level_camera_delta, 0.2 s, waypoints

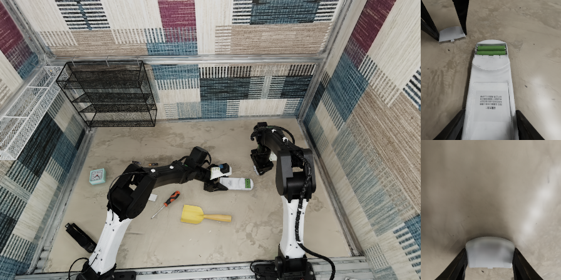R 214 877 543, 1 100 0, 25 -1 -97, 49. L 55 875 470, 83 56 -3, -5 2 -100, 54. Camera 891, -1 78 63, 100 1 0

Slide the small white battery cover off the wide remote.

R500500500500500500495 L499502499498499502460
